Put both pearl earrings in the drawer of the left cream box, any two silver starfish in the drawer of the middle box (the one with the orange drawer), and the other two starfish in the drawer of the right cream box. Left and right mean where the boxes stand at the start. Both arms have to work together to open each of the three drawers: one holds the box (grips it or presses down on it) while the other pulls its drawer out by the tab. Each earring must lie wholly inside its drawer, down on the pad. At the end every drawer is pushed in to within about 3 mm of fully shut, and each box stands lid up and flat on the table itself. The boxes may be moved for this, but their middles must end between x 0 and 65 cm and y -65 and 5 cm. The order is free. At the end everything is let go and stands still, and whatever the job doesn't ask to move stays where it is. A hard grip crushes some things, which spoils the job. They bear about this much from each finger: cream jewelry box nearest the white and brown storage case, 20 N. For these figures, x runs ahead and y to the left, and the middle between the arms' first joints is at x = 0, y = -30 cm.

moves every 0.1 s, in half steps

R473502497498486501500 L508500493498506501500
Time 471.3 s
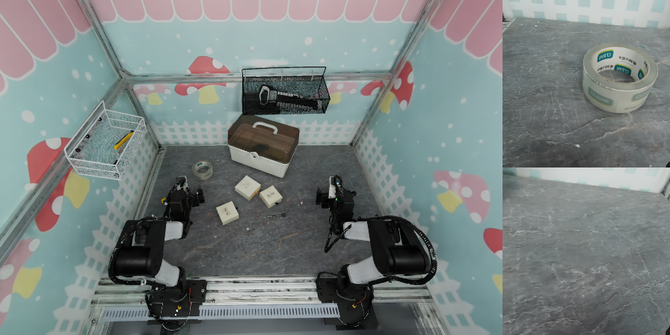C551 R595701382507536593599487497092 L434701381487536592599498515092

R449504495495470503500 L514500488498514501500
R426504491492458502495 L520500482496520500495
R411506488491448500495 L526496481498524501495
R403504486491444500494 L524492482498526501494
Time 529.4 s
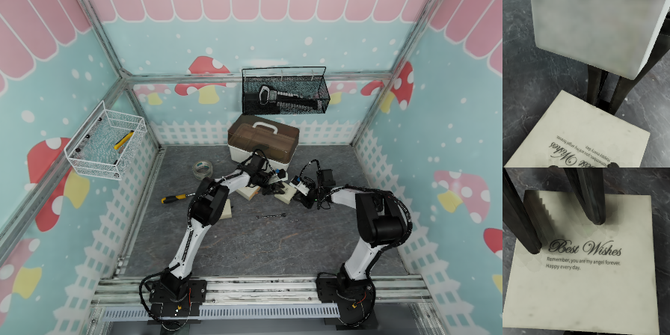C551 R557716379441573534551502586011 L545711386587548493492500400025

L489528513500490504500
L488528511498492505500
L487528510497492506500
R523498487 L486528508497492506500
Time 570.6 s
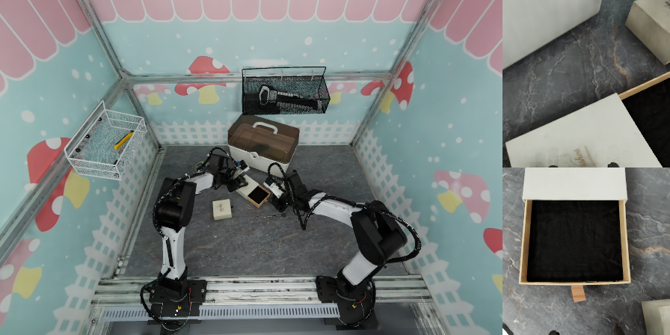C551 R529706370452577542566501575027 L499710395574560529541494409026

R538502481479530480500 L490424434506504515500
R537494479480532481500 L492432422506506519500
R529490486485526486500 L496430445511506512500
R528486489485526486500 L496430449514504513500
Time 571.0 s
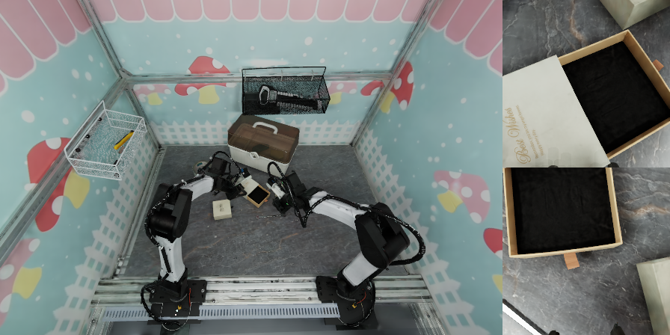C551 R533706367463584539574502567027 L498710382566572522539492408026

R530488488485528486500 L493436447512504514500
R534488483484530484500 L492438433512504516500
R527490487488526486500 L498434455515504510500
R529490486486526487500 L498436455513502511500
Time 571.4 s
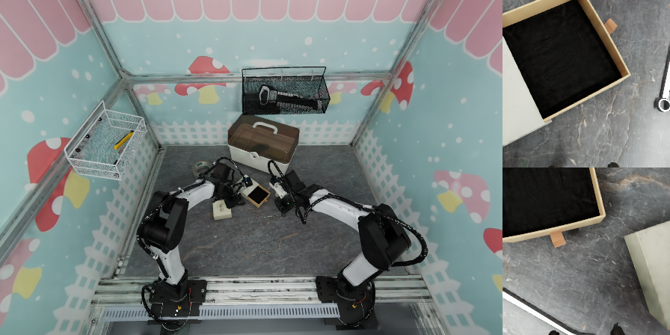C551 R537705364472589536581502559027 L496710369556581517538494408026

R531492485483528487500 L496442452511502512500
R533490481482530485500 L495448434509502516500
R529492486486526487500 L498444453511500507500
R530496483483526487500 L498446455509498508500
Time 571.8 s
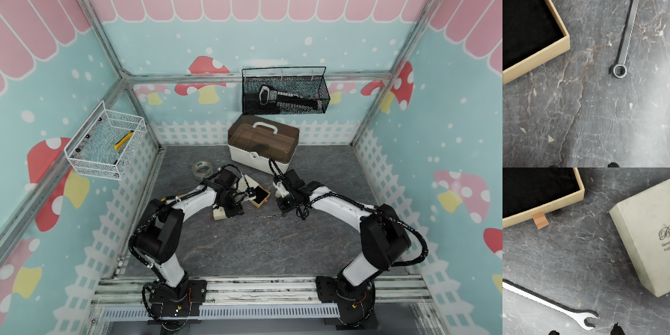C551 R541704362479592532587503549027 L495711357544589513535496406026

R533500481483526487500 L497450451508496509500
R535498480480530486500 L498454435505498513500
R531500485483524487500 L500452452508498507500
R532504484481526488500 L499454454508496507500
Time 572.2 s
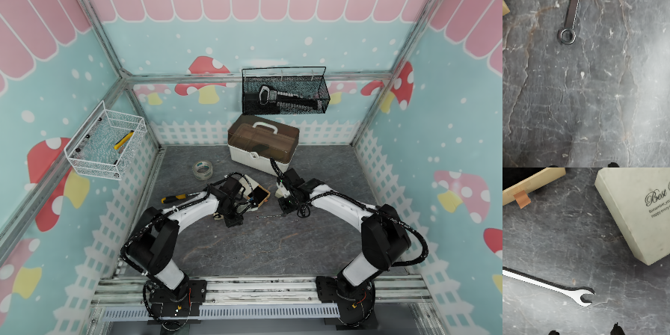C551 R543703359485595527591503540027 L493711345532594508533497406026

R536508482480528486500 L499458450505494509500
R539514480478530485500 L501462433504494511500
R535514485480526486500 L503458452506494506500
R538516486478528485500 L500462452506492506500
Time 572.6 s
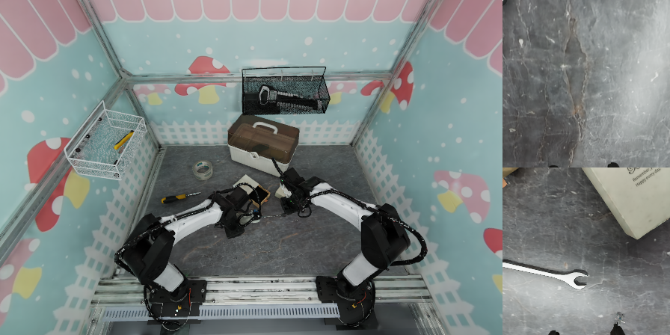C551 R546703356489597521595504531027 L492711334519598505531498405026

R539514483476528486500 L501464449504492507500
R540514482476530486500 L501468437501492511500
R536512482480526489500 L504466447503492505500
R530512481478522489500 L501468458504490502500
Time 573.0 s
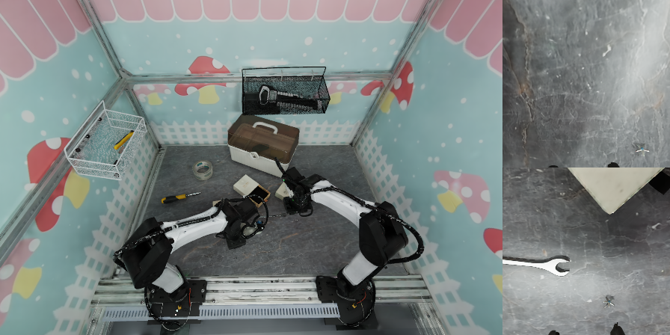C551 R551704354495599514598503520027 L491712323506600502529500404026

R527512482479520491500 L504468466503488498500
R523512484482518492500 L507468468502490496500
R521512484483516494500 L509468472503490494500
R519510485484514493500 L509470479505490493500
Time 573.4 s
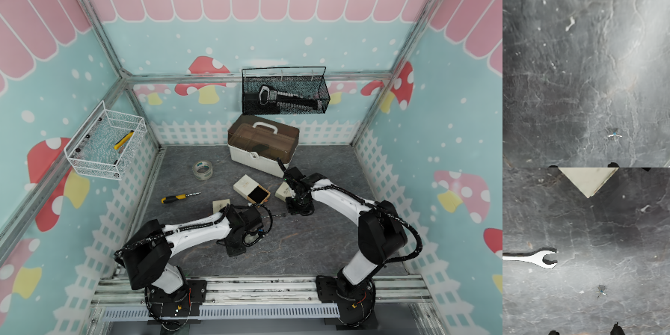C551 R553705353496599509599503513027 L490712317498600500530501405026

R518510487484514493500 L512470484504492491500
R516510488486512492500 L512470489505492488500
R516510488486512492500 L515470489504492486500
R516508491487510493500 L515472489504492486500
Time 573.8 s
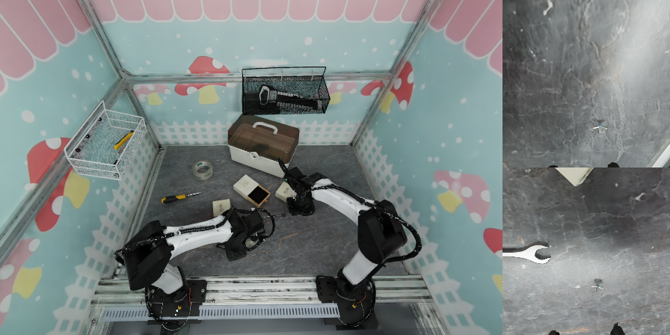C551 R554705352497600506599502510027 L489712313494600499530501405026

R516508491487510493500 L516472488502492487500
R514508492487510493500 L515472494504492486500
R512506493489508493500 L515472498503494485500
R510506494490506494500 L518472504505494484500
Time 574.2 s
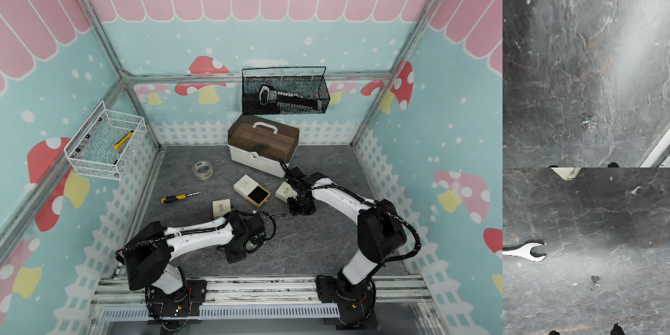C551 R555706351497600505600503508027 L489712311492600499531501405026

R510506494492506493500 L519472505505494484500
R509506495492506493500 L520472507505494481500
R509506495493504495500 L520472507505494481500
R507504496495504496500 L520474507505496481500
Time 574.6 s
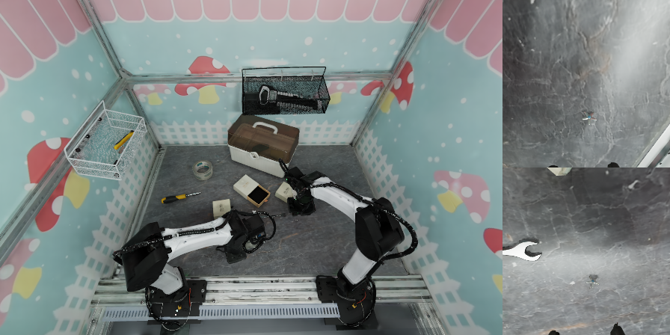C551 R555706351499600501600501506027 L489710311494600500532502405026

R505500497 L517480506503496485500
L516490505501498490500
L514496504499498494500
L511498503
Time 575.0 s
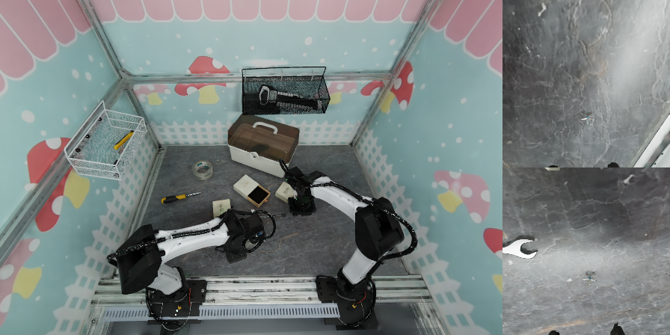C551 R556706350499600500600501504027 L490709312498600501533502405026

L507498505
L504500502
hold
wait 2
R500528504 L496526498501498502500
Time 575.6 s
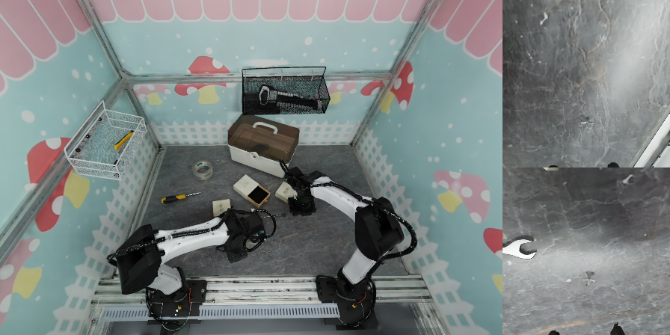C551 R556706351500600500600500504027 L491708312500600501533501406026

R501556506 L493554495501494502500
R503572505 L489570493499494503500
R504574502 L491574492
R501554506 L495556496
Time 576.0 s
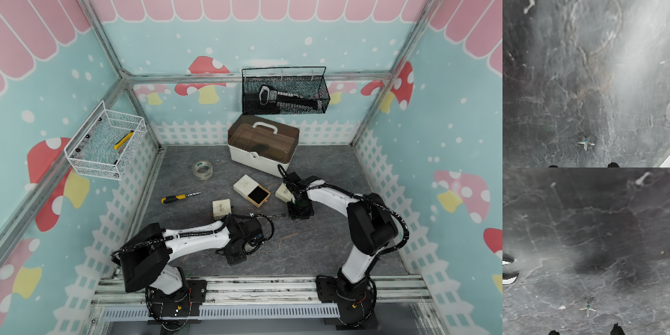C551 R556716350501600499600499504027 L490717311498600500536501407026

R499538510506498503500 L501542497
R499528507 L499530498
R502522503 L495526496
R504520500 L492524493
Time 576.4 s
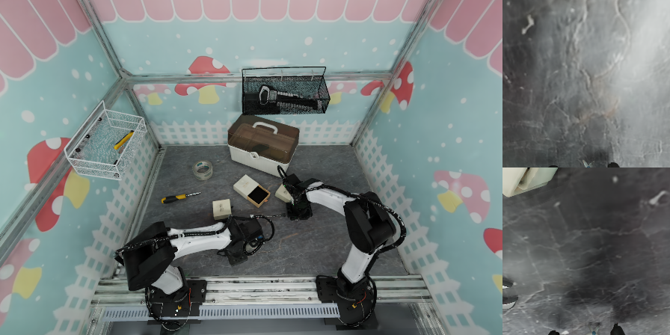C551 R555719352499600501600500505027 L491719312501600502536501407026

R505518497 L488522491
R506516494499498498495 L487520489498500505495
R506514494497500499495 L485518490498500505495
R506512494497500499494 L484516488498500505494
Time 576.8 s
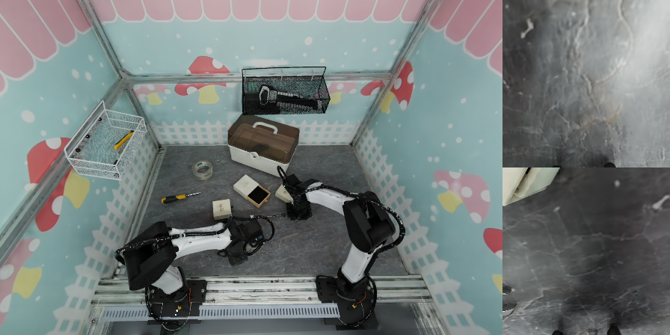C551 R555720352500600501600500505022 L492720312501600502537502407021

R506510494498498501494 L485514490497502506494
R506508494500498500494 L485514490497502506494
R504508495500498500494 L488510491498502505494
R502504496500498500494 L491508492498502505494
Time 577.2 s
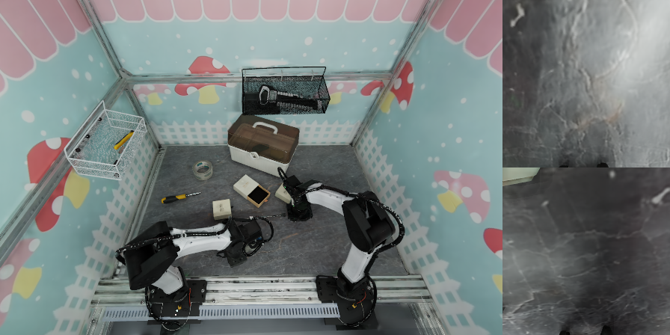C551 R556721351500600501600500505014 L490722311500600501537501407013

R498500501501500502494 L495504496499500503495
R500500500500500500495 L497502499501500502495
hold
hold
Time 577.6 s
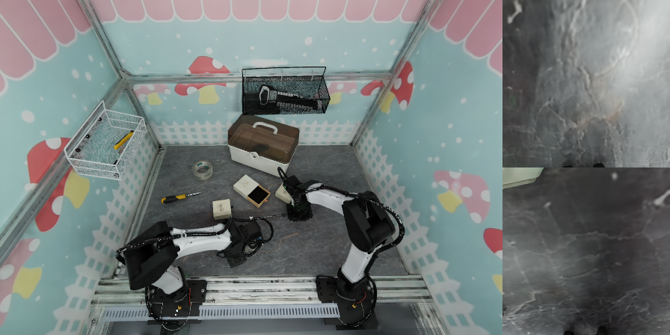C551 R556721351500600501600500505010 L490722311500600501537501407010

hold
R500474500 L499476498
R500446500 L499452498
R500406500 L499412498
R498372504 L506376503
R499394503 L504396502
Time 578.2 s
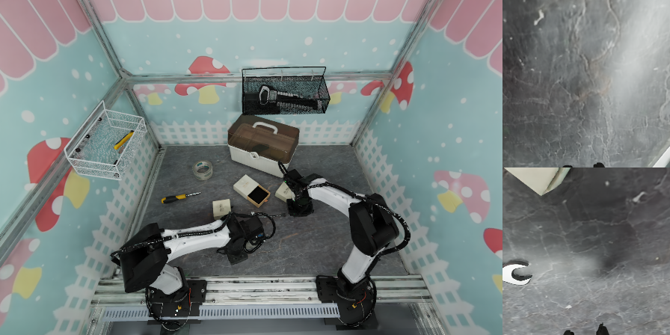C551 R555710353499600502600501505010 L492711312501600502537501407010

R506436490 L493438495
R511476482494500497500 L481476490497500506500
R510488485494500497500 L486486492
R505488493 L494486497
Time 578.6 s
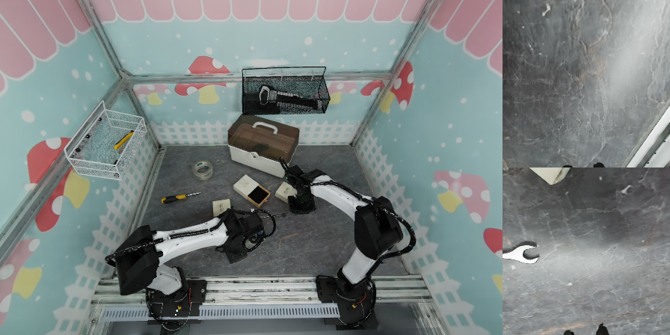C551 R556705352499600501600501505010 L490707311499600501537501407010

R502488496 L498486501
R501488497 L501486502
R498488501 L505486504
R498490504 L505488504
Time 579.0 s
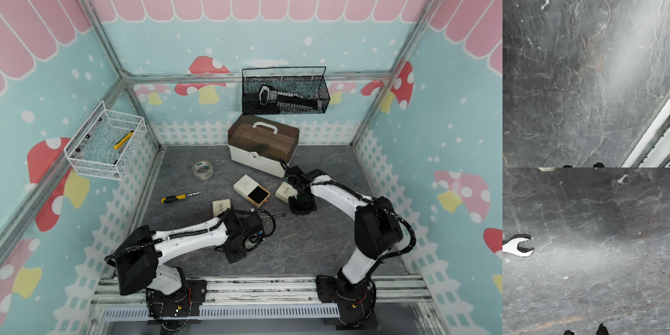C551 R556705351500600499600500505010 L490706311498600500537501407010

R497490506 L504492502
R498494504
R498496504
hold
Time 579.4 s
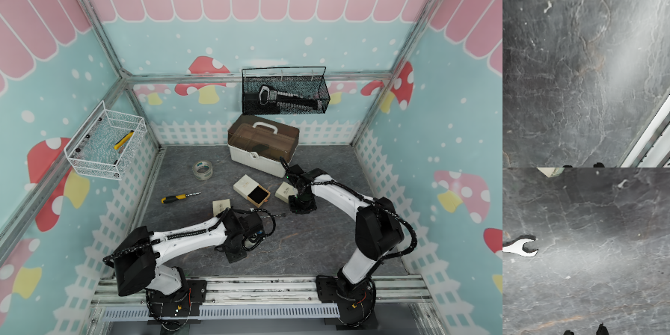C551 R556704351500600500600500505010 L490706311499600501537501407009

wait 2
L510498529501498497500
L519494558
L527494581501496497500
L527500588
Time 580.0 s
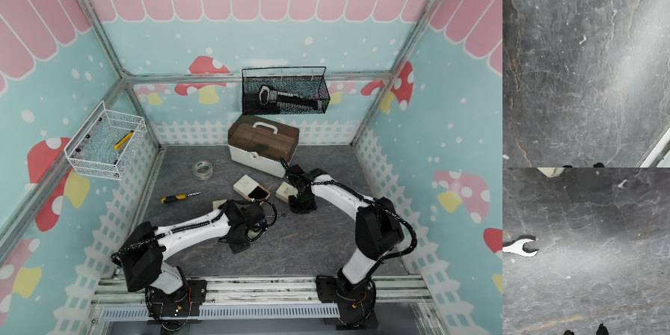C551 R556704351500600500600500505010 L494703320502600503540502408009

L524504583498500501500
L523502581497500499500
L521502582
L520504580496500500500
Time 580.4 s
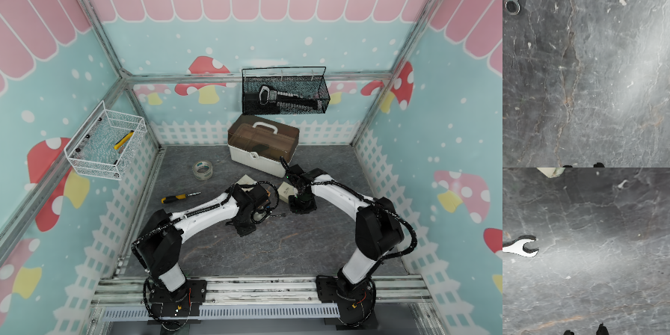C551 R556704351500600500600500505010 L499701335503600505543503410009

L520506580496500500500
L519508579496500500500
L519508579496500500500
L521512578494498501500
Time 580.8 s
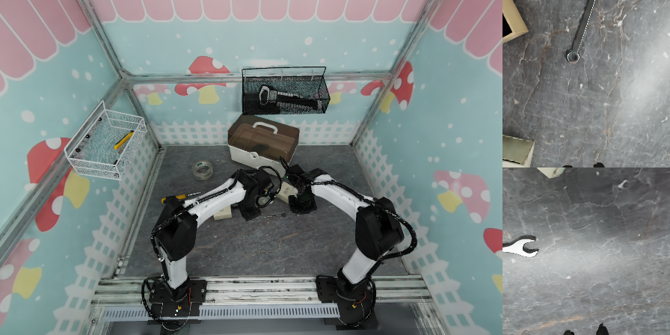C551 R556704351500600501600500505010 L504699349505600507545504411009

L521516578494498501500
L520520576493498499500
L517532575491498500500
L516540573491498500500
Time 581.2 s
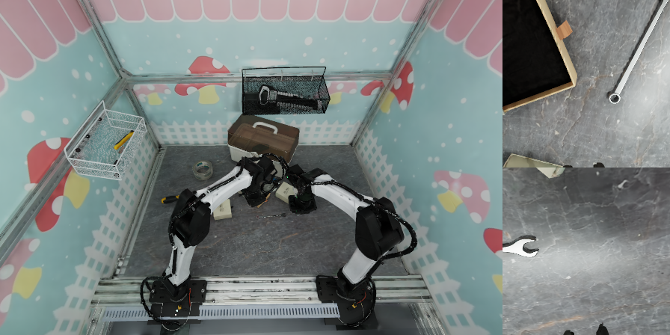C551 R556704351500600501600500505010 L509699363506599509547505412009

L518548573491498500500
L517562566490498499500
L517570562490500499500
L509566545490500499500
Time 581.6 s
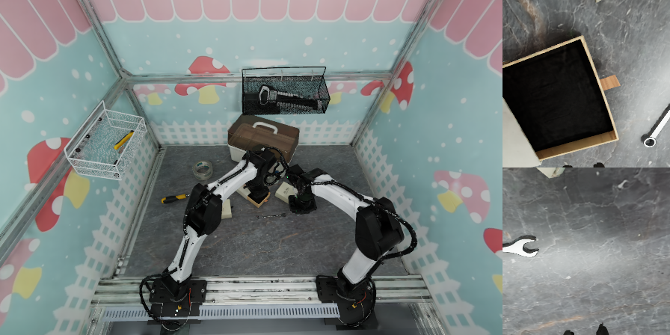C551 R556704351500600501600500505010 L512705375506599509549505413009

L505564525490500499500
L499562507493502499500
L499556503495502498500
L498558501493502499500
